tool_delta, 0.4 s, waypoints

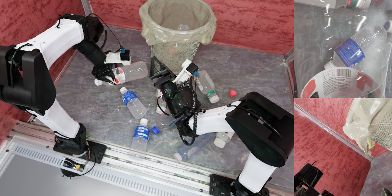R 45 471 432, -33 -24 91, 42 83 37, 83. L -124 551 435, 47 88 -12, -6 -10 -99, 51. Camera 701, 0 85 52, 100 0 0

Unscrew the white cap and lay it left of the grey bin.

R500494499500501504501 L536476482509527463481
